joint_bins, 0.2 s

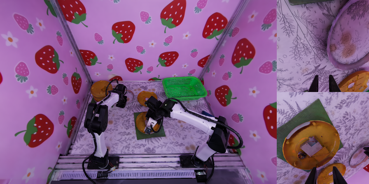R joints 53 96 83 -59 -5 -103, 228 -1 154, 14 31 -94, 39 86 34, 26. L joints -13 112 81 -40 1 -87, 427 198 59, 32 -10 -94, 90 -27 33, 17. Camera -118 77 874, 64 -1 -77, -1 -100 0

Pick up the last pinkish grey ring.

128 128 128 128 128 128 72 129 133 132 130 127 119 46
